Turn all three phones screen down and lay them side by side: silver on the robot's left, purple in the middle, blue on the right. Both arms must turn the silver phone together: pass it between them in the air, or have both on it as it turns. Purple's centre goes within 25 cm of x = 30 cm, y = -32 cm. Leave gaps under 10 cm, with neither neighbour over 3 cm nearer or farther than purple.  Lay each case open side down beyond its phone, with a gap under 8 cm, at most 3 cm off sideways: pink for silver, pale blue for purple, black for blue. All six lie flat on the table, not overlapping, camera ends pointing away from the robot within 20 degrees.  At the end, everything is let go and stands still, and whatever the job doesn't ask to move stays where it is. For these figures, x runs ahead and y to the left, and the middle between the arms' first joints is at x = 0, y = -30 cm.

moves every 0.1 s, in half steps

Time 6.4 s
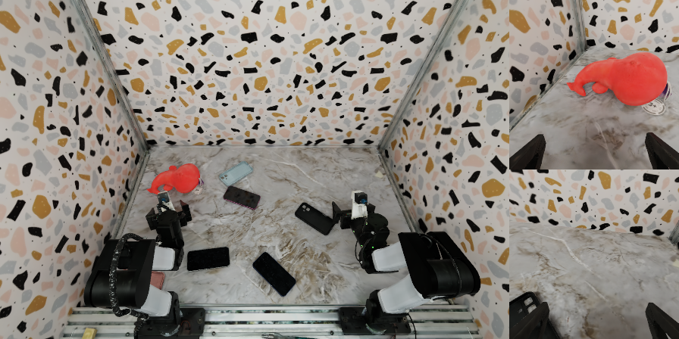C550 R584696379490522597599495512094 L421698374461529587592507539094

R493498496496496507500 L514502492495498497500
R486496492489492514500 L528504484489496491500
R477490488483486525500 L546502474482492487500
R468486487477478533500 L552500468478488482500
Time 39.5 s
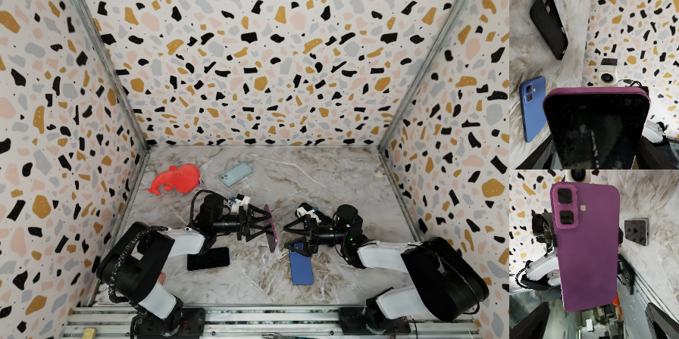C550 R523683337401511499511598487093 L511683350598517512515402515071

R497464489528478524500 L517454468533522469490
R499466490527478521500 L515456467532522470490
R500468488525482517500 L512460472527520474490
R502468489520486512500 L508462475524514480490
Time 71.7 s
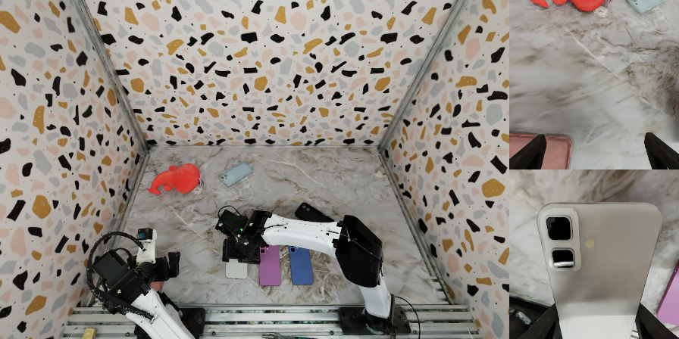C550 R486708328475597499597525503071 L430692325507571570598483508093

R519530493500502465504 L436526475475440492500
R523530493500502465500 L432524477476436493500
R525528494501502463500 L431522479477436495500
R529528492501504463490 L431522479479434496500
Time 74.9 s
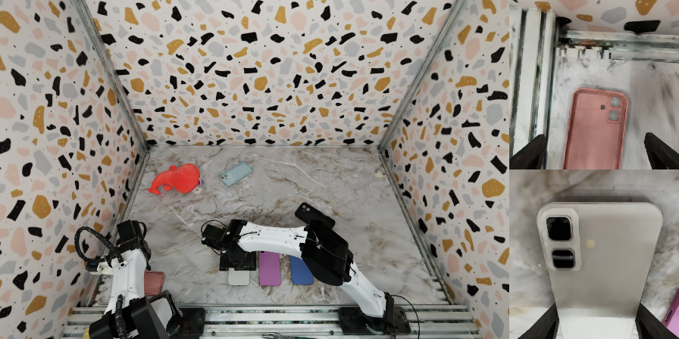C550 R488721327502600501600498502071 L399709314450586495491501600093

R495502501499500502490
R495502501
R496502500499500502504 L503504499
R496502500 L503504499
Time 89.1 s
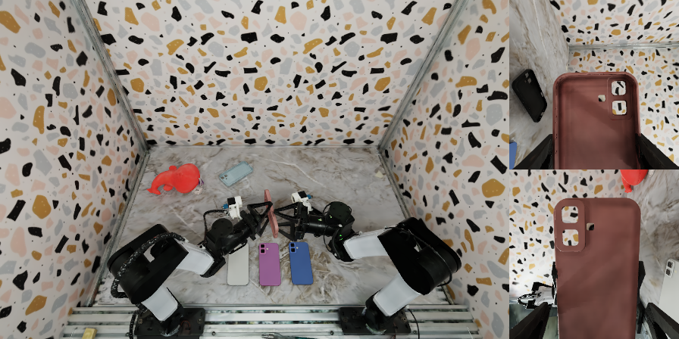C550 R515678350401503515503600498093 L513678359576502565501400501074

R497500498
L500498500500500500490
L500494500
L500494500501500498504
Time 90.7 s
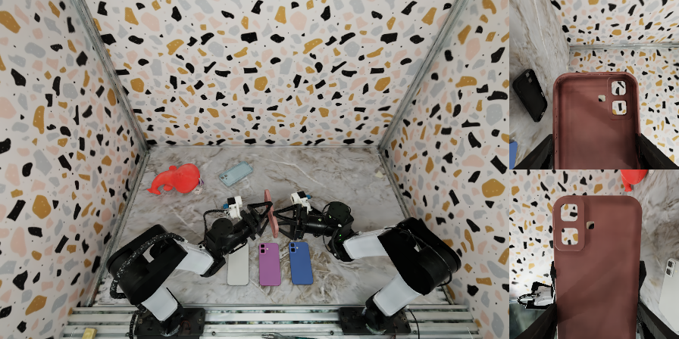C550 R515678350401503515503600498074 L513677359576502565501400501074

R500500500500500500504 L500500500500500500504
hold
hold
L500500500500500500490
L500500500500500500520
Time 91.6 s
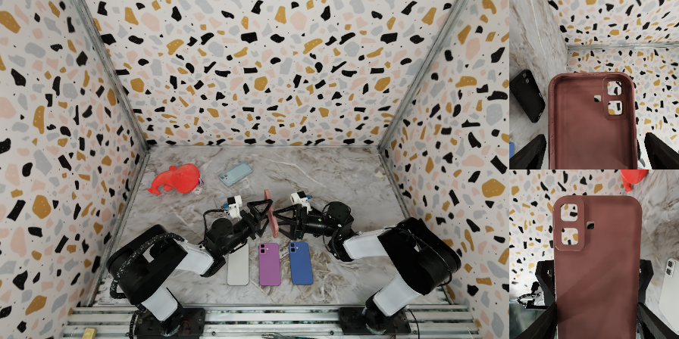C550 R515678350401503515503600498074 L513677359576500565500400500093

L500506500
R509500501 L486506496
R517500503500496500500 L474506493
R515500502 L457506490
R512500500 L447508484
R507500497 L448516494500506512500
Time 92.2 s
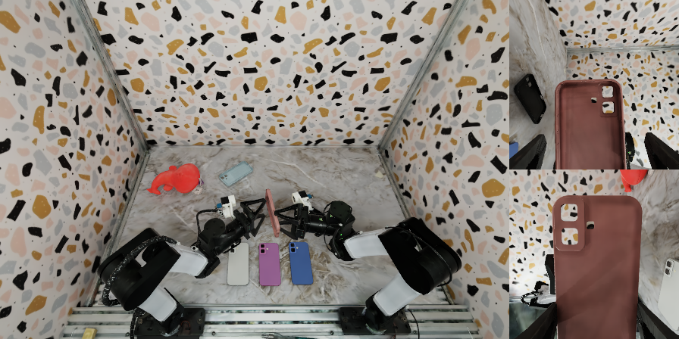C550 R516678350401503515503600498074 L507675359575499566500400499093

R505500496 L455524505502512520500
R504500498 L462536519507518535500
L469548523509526547500
L476546532511532551500
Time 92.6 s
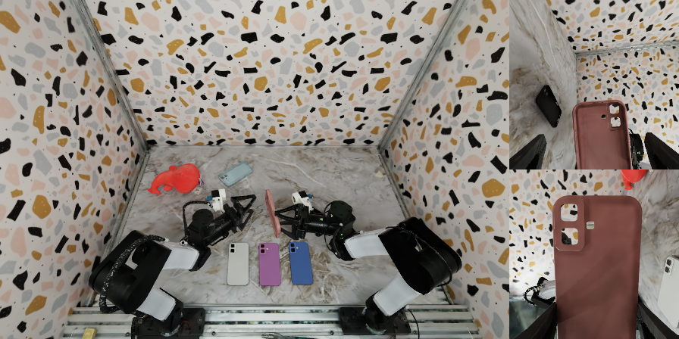C550 R516678350401503513503600498074 L498678365577506564513401495093

L479542539513534555500
L479554541512536557500
L480570544507536558500
R495506504502502492500 L476584546504536559500
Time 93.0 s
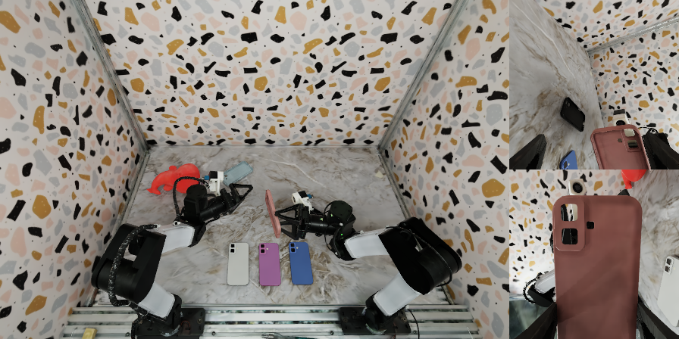C550 R516678350401503513503600498074 L493679377581519556535408481093

R489512507503504483500 L476586546502534558500
R489510507503504483500 L484572523499528544500
R484518511502506473500 L483570520498528541500
R478532510502506462500 L479572527497528543500
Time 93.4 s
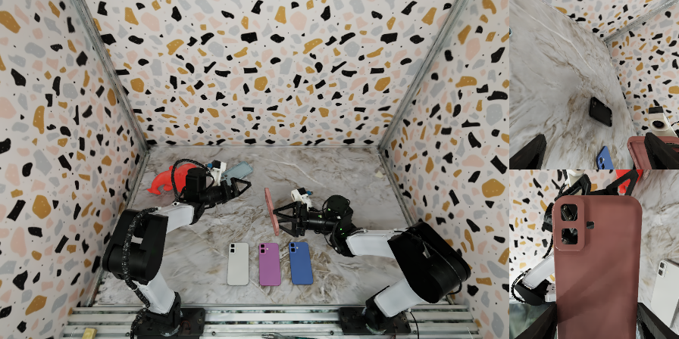C550 R515678352402511514511599502074 L490685387581534548551419471093

R479534508500506465500 L481560528497522536500
R480542509500506458500 L477562530499522537500
R479556511499508452500 L478566529498524541500
R480550509497508458500 L480560525497522536500
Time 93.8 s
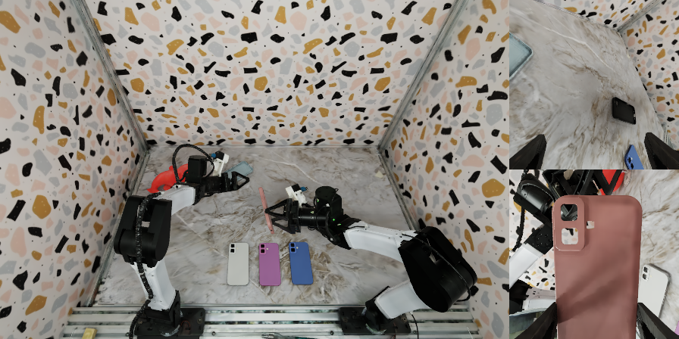C550 R510680354405527516528596504074 L487689397578544544561431461093

R479548511501508456500 L475562529498522538500
R478556513500508451500 L471568532497522543500
R481550512499508460500 L475562525496518537500
R477558514499508455500 L471566529497518540500
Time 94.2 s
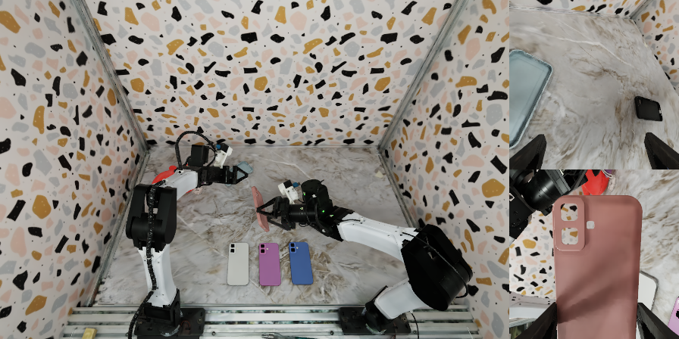C550 R506682356412543519545589506074 L485693407574554540568445451093

R479572515499510448500 L468570530496520545500
R481560512498508457500 L473558521494516536500
R480558514502508454500 L470562519496518542500
R481564516502510450500 L467566520495520546500
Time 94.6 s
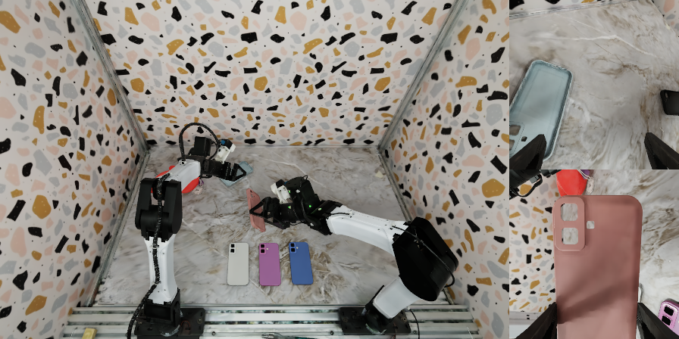C550 R502687359422559522561579506074 L482697416566564539572460443093

R469570521502508443500 L466564536499522551500
R469572521502510438500 L466568533499524556500
R479576520504510437500 L468570518495524558500
R485578517505512435500 L468568511495526558500
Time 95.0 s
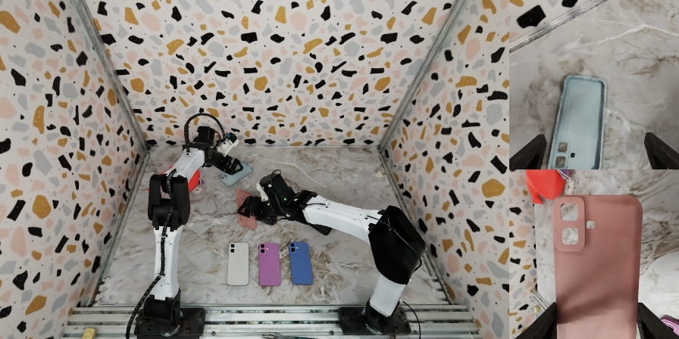C550 R493693363439575526579561507074 L477701428553574540573484433093

R491580515503512434500 L473564498494524555500
R492578514504512432500 L478560489492524551500
R497578512504512432500 L487554476488518539500
R505578508505512430500 L491546469484512526500
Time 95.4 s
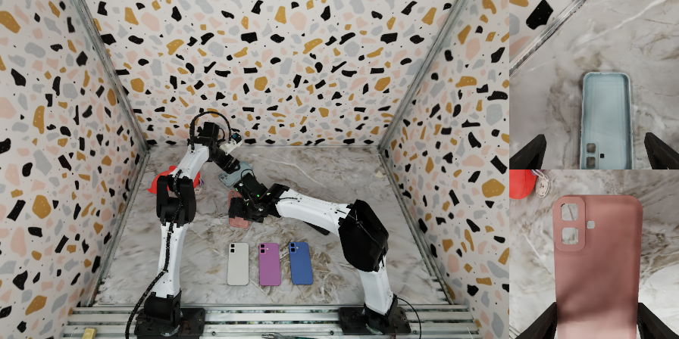C550 R486700367461587530592539506074 L475705432541582540568502427093

R514578504503512429500 L492540463483506516500
R521576501504512428500 L496536467482504510500
R530574497502512436500 L498534468483504508500
R537572492502512443500 L501532468484504507500
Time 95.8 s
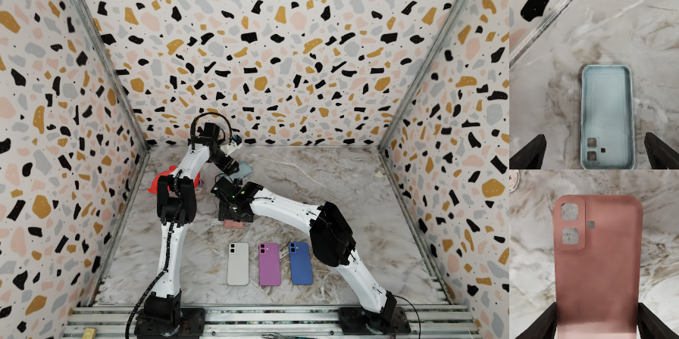C550 R481708369484593534599515506074 L474706431538584538567503426093

R545568488499510455500 L502528473485502505500
R540560489501508468500 L504522479489502503500
R535552489500508477500 L502518485492502502500
R527548491501506482500 L498512492
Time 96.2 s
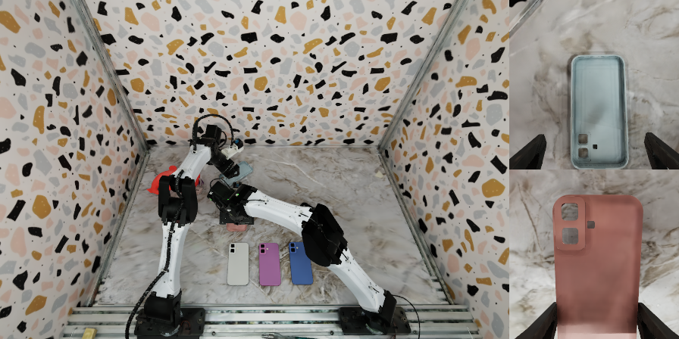C550 R484712369493594534600505504074 L474709428537587534566501425093

R525554490500506484500 L498504496
R523554489499506483500
R521550489499506486500
R521550489499506486500
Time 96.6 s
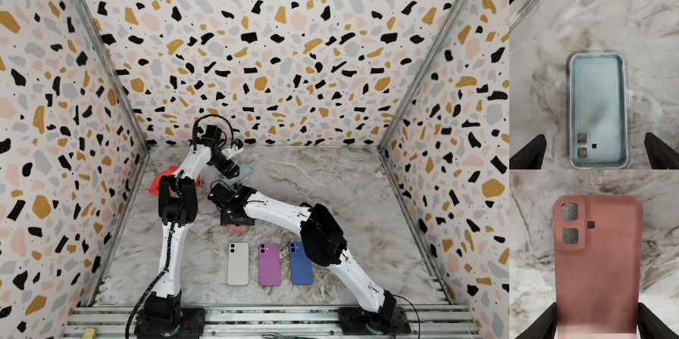C550 R484714369494594534600505504074 L474709428537587533566501425093

R519550488499506486500
R522550487499506486500
R522548487499506486500
R522548487500504484500
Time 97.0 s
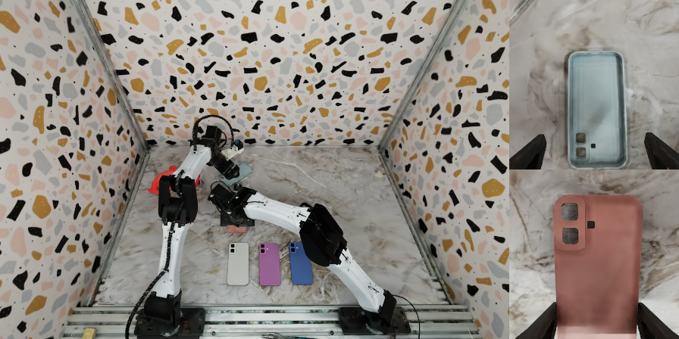C550 R484715369494594534600505504074 L474710428537587532566500425093

R522542487500504484500 L501496503
R522540487500504484500 L501496503
R522542487498504485500 L501496503
R522542487498504485500 L501496503
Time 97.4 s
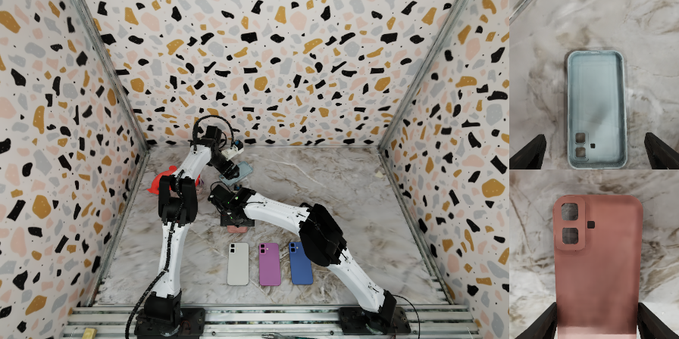C550 R484716369495594535600504503074 L474710427537587532566500425093

R520538486499504486500 L500494504
R518526490499504490500 L500494504
R510508495499502495500 L500494504
R507500500 L500494504
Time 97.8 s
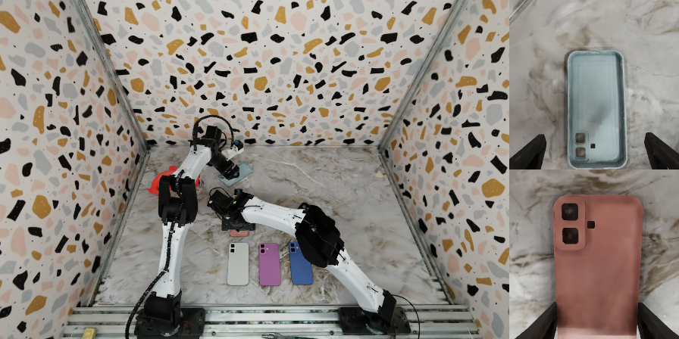C550 R486720368500594535600499502074 L474710427537587532566500425093

R505500499 L501494503
L501494503
L501496503
L501496503
L499496502
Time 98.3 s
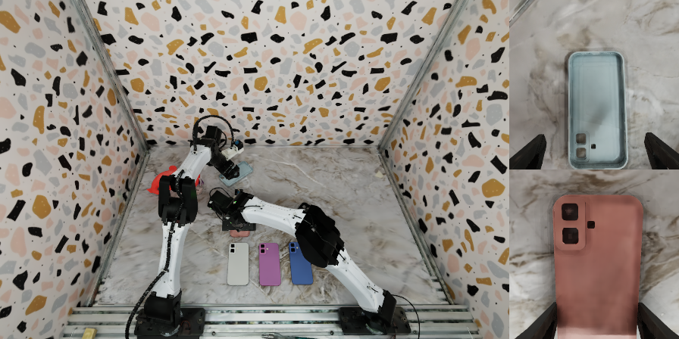C550 R486720368501594534600498502074 L474710428537587533566500425093

L499496502
L499496502
L499496502
L502496501
L502496501
hold
hold
hold
L499496502
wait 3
L504500500
L504506500
L505512499
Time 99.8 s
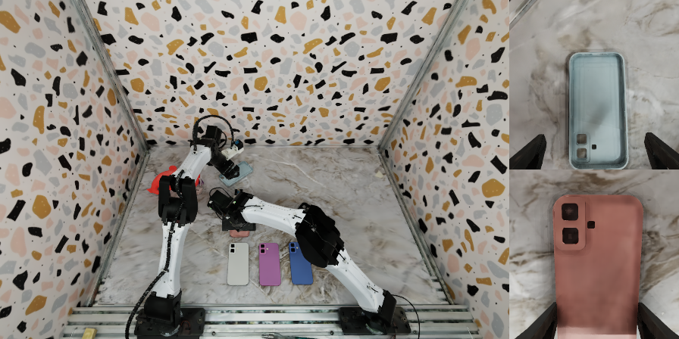C550 R486720367501594534600498502074 L474709428537587534566501425093

L505516499
L506524494
L508532491
L506532490
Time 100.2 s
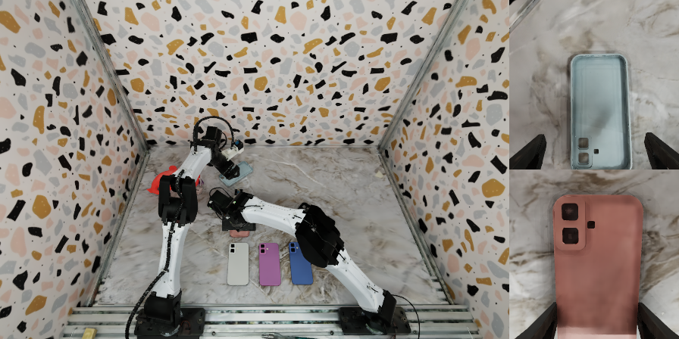C550 R486720367501594534600498502074 L474711429537586534566502425093

L506530490
L508532491
L507536488494500499500
L506534490
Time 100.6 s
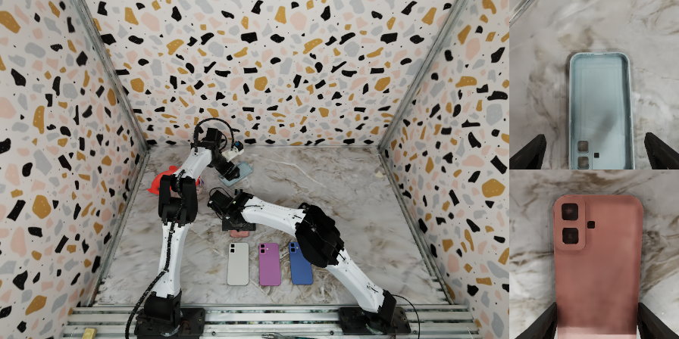C550 R486720367501594534600498502074 L474712429537586535566502425093

L506538490
L507540488493500500500
L507544485493500500500
L506548487493500500500
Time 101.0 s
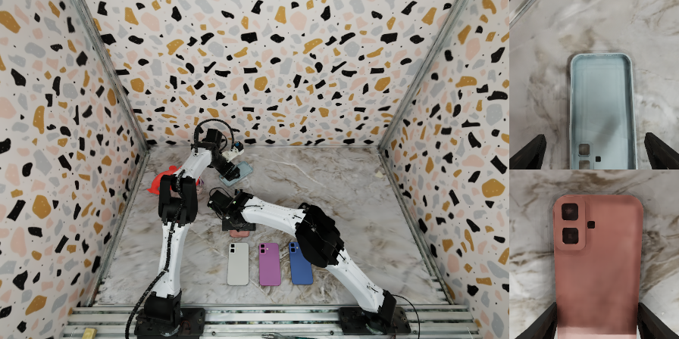C550 R486720367501594534600499502074 L475714429537586536566503425093

L507550485493500500500
L506548487493500500500
L506550487493500500500
L507550485493500500500
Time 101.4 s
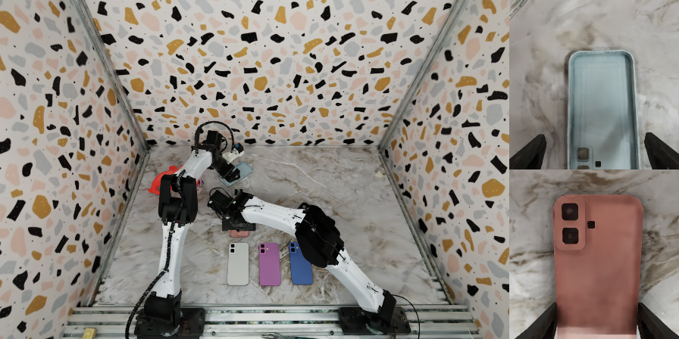C550 R486720367501594534600499502074 L475716430537585536566503425093

L505554484490500501500
L505556484490500501500
L507554485491500499500
L507560485490500501500
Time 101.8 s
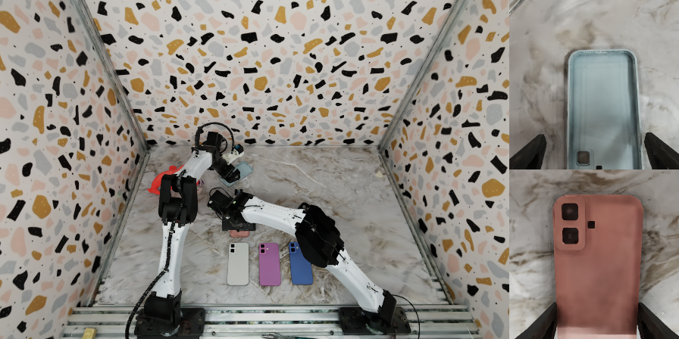C550 R486720367501594534600499502074 L475717430537585537566504425093

L506566483490500501500
L505566480488500500500
L505560480488500500500
L506552483490500501500
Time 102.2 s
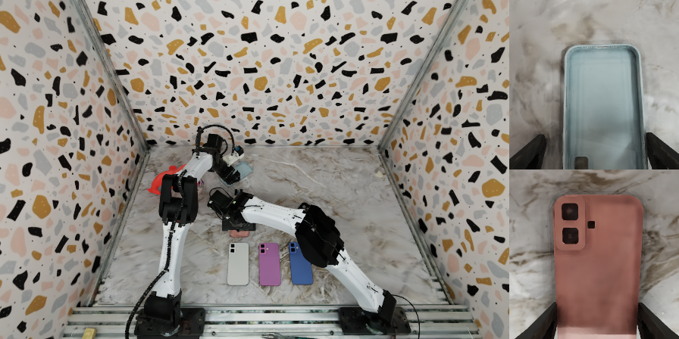C550 R486720367501594534600499502074 L475719430537585537566503425093

L506548483490500501500
L504546482490500501500
L505548480488500500500
L504542482490500501500
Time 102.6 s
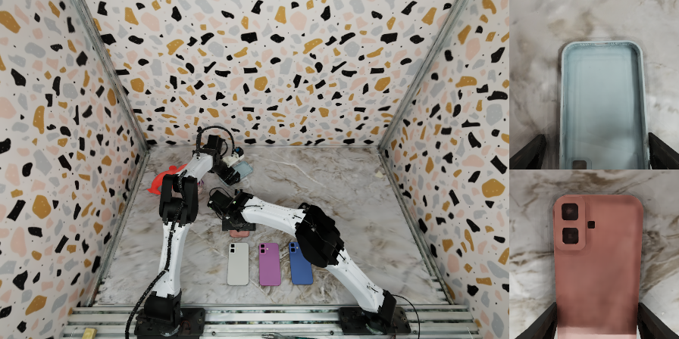C550 R486720367501594534600499502074 L475721429538585536566503425093

L500500500500500500500
hold
hold
hold
hold
